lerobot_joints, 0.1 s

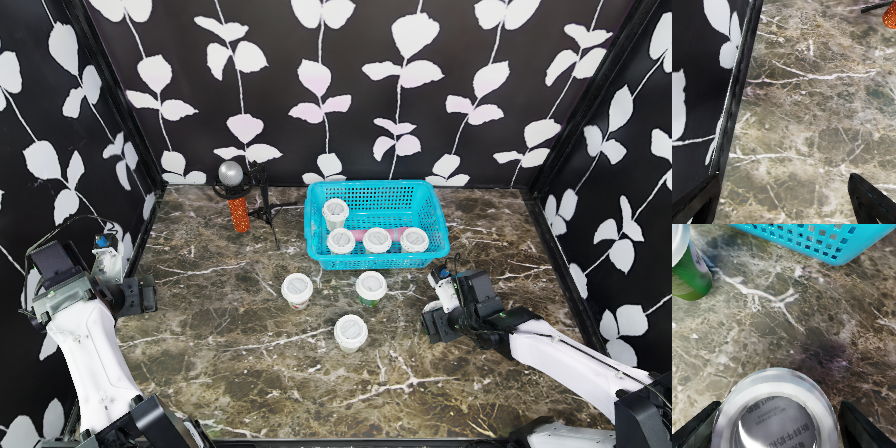R joints 24 73 35 -19 0 -1, 283 -184 64, 52 21 -83, 39 -92 1, 82. L joints 39 69 62 -52 16 24, 258 455 190, 56 10 -82, 18 -98 0, 93. Camera -124 67 879, 64 -2 -77, 0 -100 2
{"right_j1.pos": 23.7, "right_j2.pos": 72.5, "right_j3.pos": 35.4, "right_j4.pos": -19.0, "right_j5.pos": 0.2, "right_j6.pos": -1.1, "right_grip.pos": 88, "left_j1.pos": 38.7, "left_j2.pos": 68.7, "left_j3.pos": 62.5, "left_j4.pos": -52.4, "left_j5.pos": 16.0, "left_j6.pos": 24.3, "left_grip.pos": 99}

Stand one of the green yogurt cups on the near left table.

{"right_j1.pos": 23.9, "right_j2.pos": 72.9, "right_j3.pos": 34.2, "right_j4.pos": -18.1, "right_j5.pos": -1.8, "right_j6.pos": -1.8, "right_grip.pos": 79, "left_j1.pos": 38.7, "left_j2.pos": 68.7, "left_j3.pos": 62.5, "left_j4.pos": -52.4, "left_j5.pos": 16.0, "left_j6.pos": 24.3, "left_grip.pos": 100}
